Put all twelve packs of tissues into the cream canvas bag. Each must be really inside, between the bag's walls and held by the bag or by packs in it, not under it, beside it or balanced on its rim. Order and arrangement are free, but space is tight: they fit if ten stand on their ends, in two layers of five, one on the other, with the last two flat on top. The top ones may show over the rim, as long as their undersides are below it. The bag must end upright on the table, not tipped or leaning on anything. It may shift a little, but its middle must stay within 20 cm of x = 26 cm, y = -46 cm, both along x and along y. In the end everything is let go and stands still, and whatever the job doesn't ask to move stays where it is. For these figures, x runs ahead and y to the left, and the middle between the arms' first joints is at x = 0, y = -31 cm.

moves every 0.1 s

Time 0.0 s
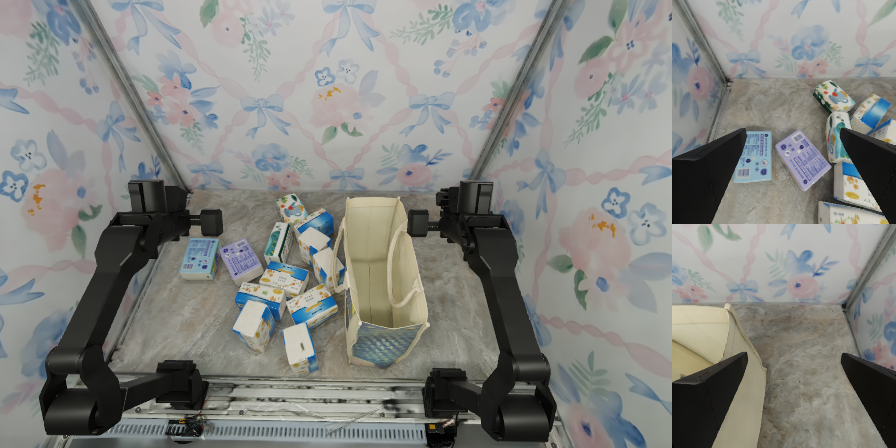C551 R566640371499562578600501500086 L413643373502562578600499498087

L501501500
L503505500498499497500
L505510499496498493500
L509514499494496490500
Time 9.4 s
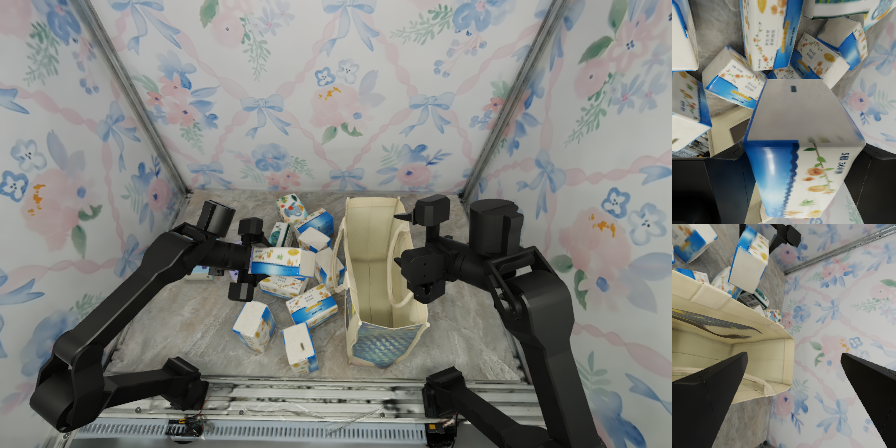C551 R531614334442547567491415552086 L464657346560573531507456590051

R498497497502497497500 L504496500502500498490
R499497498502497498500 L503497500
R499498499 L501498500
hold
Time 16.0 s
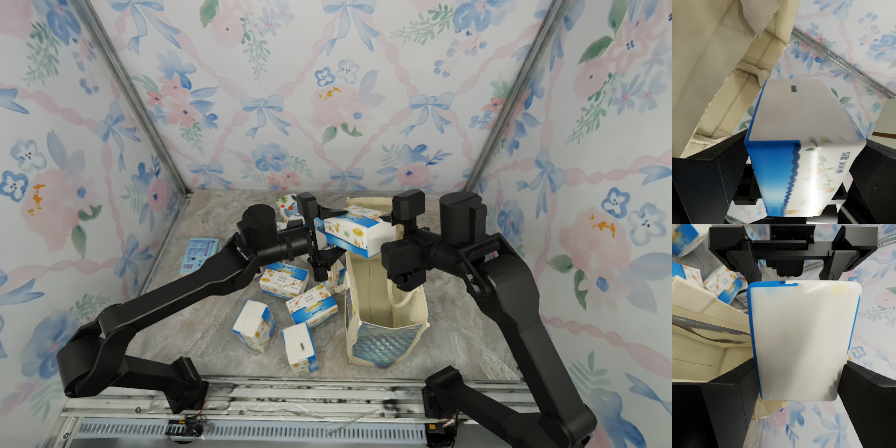C551 R524618342441547566487414550052 L509625349592508538487414550081

L501500499500501500512
L501501500
hold
hold
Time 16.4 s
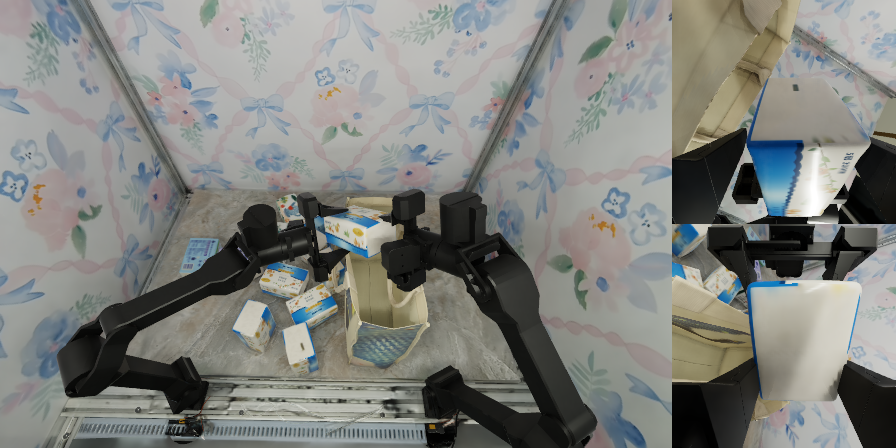C551 R524618342441547566487414550052 L510625348592508537488414550086

hold
R501500501499502499490 L494500498
R502501502498503498490 L488500496
R502501502498504498490 L486500494
R503500503498504498490 L486500494
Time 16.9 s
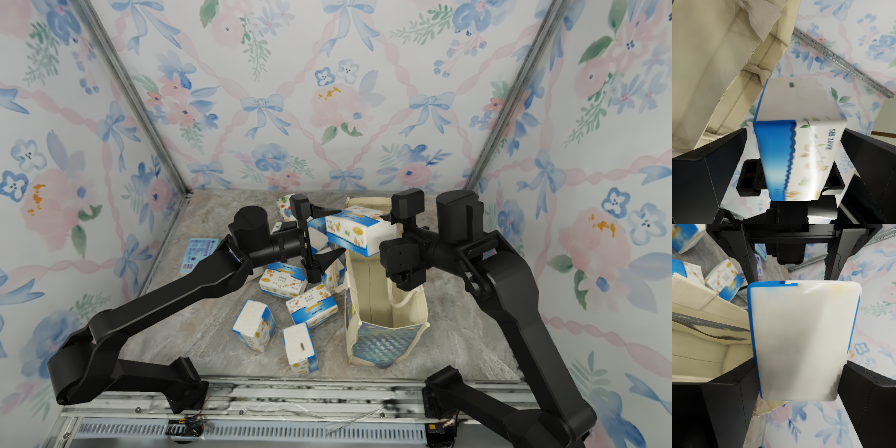C551 R525619342444549567487415551052 L506625347592508538487414550086

R502500503498504498490 L486500494
R502500503498504498490 L486499494500499501500
R502501502498504498490 L486500494
R503500502498504498490 L486500494
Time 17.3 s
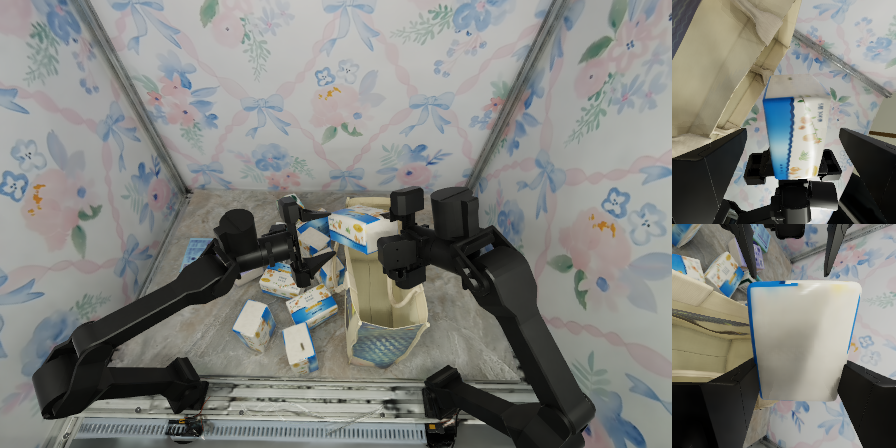C551 R525619343449553568488417555052 L500624345592509538488414550086

R503501503497506497490 L486503496498500502500
R503501504496507496490 L487505497497499503500
R503501504496507496490 L487507497497499504500
R504501505497506496490 L487507497497499504500
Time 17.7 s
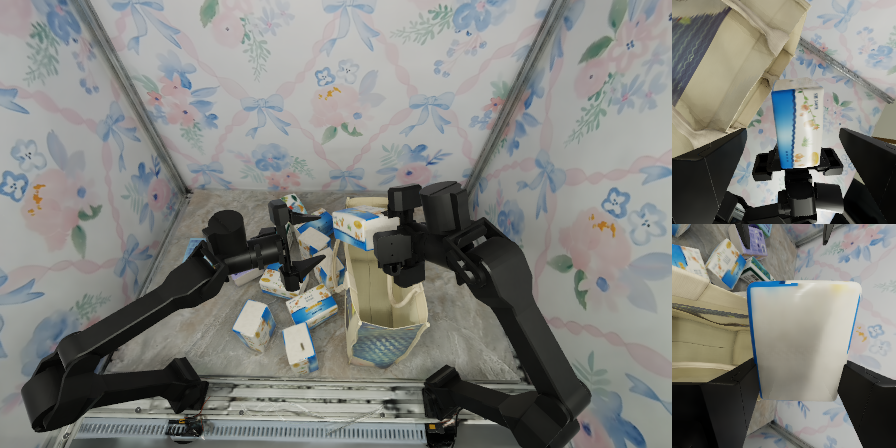C551 R526619345458558569488421560052 L494626343591514539491416553086

R504501504497506497490 L488506497497499504500
R505504506495509495490 L489508498497499505500
R506507509492512493490 L490510500496498506500
R504507507493510494490 L493507500497499504500
